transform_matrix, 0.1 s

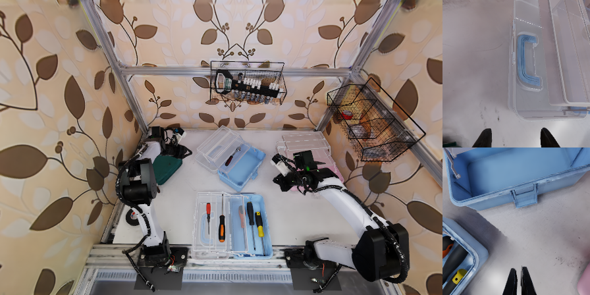R 288 -184 141, 39 43 -81, 62 -77 -11, 0. L 471 249 114, 41 -65 -65, -55 -74 39, 40. Camera -130 60 882, 64 1 -77, 1 -100 0
right matrix: 0.679 0.623 0.388 0.288 0.463 -0.774 0.433 -0.184 0.570 -0.114 -0.814 0.141; gripper: 0.000
left matrix: 0.727 -0.553 0.406 0.471 -0.200 -0.737 -0.645 0.249 0.657 0.388 -0.647 0.114; gripper: 0.040

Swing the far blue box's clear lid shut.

right matrix: 0.533 0.728 0.431 0.316 0.508 -0.683 0.526 -0.181 0.677 -0.061 -0.733 0.148
left matrix: 0.727 -0.553 0.407 0.471 -0.200 -0.737 -0.645 0.249 0.657 0.387 -0.647 0.114
